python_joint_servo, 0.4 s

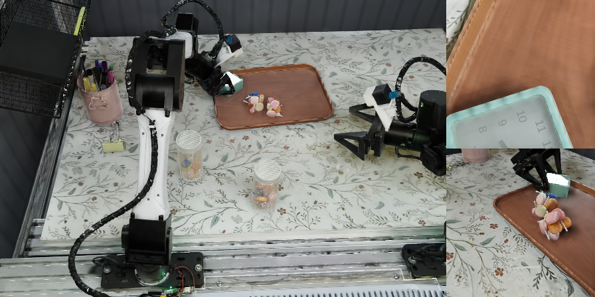R joints 12 79 14 46 -44 -13, 280 -121 119, 51 83 -21, 85 -53 -1, 90. L joints -7 136 105 -34 36 49, 523 141 31, 27 -61 -75, -91 -42 2, 67. Camera -399 182 861, 64 -3 -77, -4 -100 0
right.servo_j([0.211, 1.372, 0.247, 0.803, -0.777, -0.227])
right.gripper.move(0.090)
left.servo_j([-0.124, 2.375, 1.839, -0.599, 0.629, 0.859])
left.gripper.move(0.067)

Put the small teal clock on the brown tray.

left.servo_j([-0.131, 2.414, 1.848, -0.546, 0.688, 0.873])
left.gripper.move(0.026)
